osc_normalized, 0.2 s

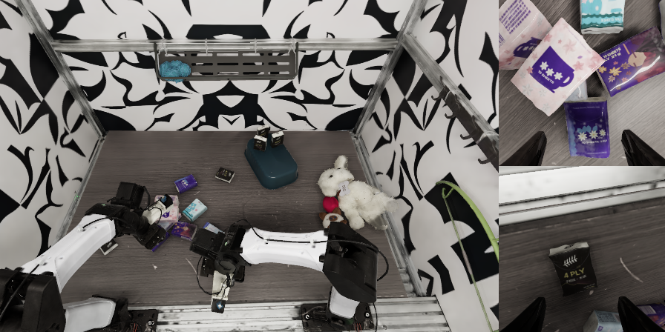R 116 26 63, 2 21 -98, 13 97 21, 66. L 254 243 64, 27 -16 -95, -68 -73 -7, 72. Camera -117 -31 879, 61 -4 -79, -4 -100 2

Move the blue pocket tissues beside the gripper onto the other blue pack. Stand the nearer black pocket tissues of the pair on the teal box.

[-0.025, 0.041, -0.011, -0.066, -0.010, 0.104, -0.53, -0.004, 0.016, -0.023, -0.003, 0.038, 0.003, -0.66]
